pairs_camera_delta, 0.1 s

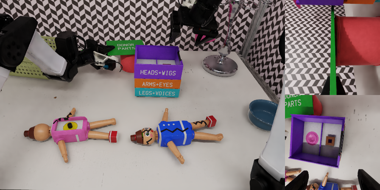R 127 -163 607, -23 47 85, 97 7 23, 81. L -122 -182 800, 74 -39 55, -5 78 62, 4. Camera 480, 3 -76 -65

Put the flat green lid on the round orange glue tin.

R: position x=+0 y=+1 z=+1 rotation rx=+0.0 ry=+0.1 rz=+0.0 grip=-1 | L: position x=+4 y=+4 z=+3 rotation rx=+1.0 ry=+0.5 rz=-0.5 grip=-4
